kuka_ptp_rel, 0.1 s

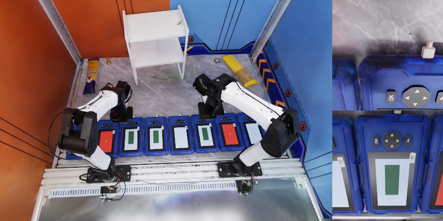R joints 36 87 75 -79 -1 35, 206 -157 154, -2 -1 -100, 0 -100 1, 0. L joints -15 91 57 -56 1 -15, 252 240 61, -1 0 -100, 3 -100 0, 0. Camera -179 48 912, 50 -2 -87, -4 -100 0

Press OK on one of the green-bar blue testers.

L: PTP_REL {A1 0.00, A2 0.24, A3 -0.36, A4 0.55, A5 0.00, A6 0.00}
